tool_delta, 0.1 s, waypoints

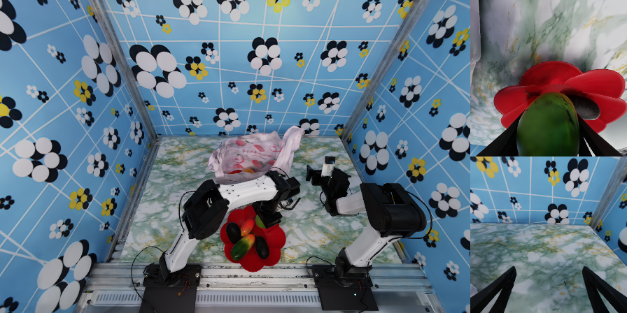R 390 726 558, 2 24 97, 100 -2 -2, 92. L 112 757 318, -8 100 -6, 47 -1 -88, 62. Camera 842, 0 76 65, 100 0 0

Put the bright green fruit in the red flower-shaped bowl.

R500500500 L491503525499492500490
